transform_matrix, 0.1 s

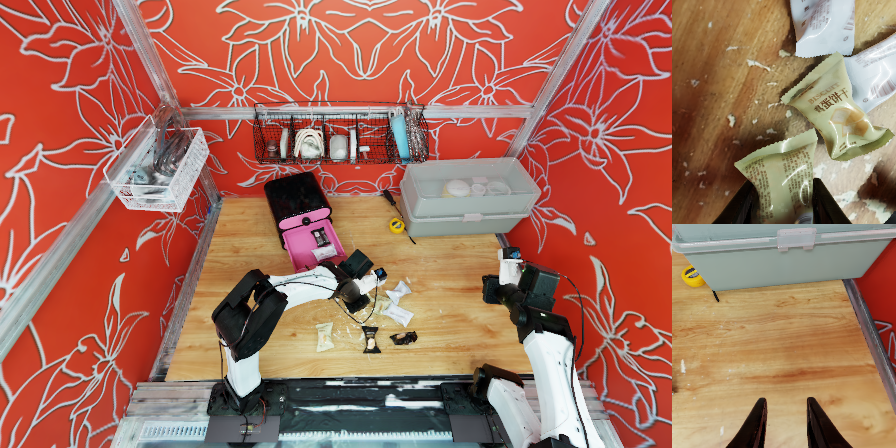R 264 -362 164, 77 -8 -64, -10 -100 0, 31. L 263 -1 36, 17 -35 -92, -89 -45 0, 38. Camera -122 69 874, 64 0 -77, 0 -100 -1
right matrix: 0.633 -0.095 0.768 0.264 -0.057 -0.995 -0.076 -0.362 0.772 0.004 -0.636 0.164; gripper: 0.031
left matrix: 0.419 -0.891 0.173 0.263 -0.821 -0.454 -0.346 -0.001 0.387 0.003 -0.922 0.036; gripper: 0.038

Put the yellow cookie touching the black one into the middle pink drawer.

right matrix: 0.635 -0.094 0.767 0.264 -0.057 -0.996 -0.075 -0.362 0.771 0.004 -0.637 0.164; gripper: 0.030
left matrix: 0.413 -0.891 0.187 0.264 -0.815 -0.453 -0.361 -0.003 0.407 -0.003 -0.914 0.064; gripper: 0.036
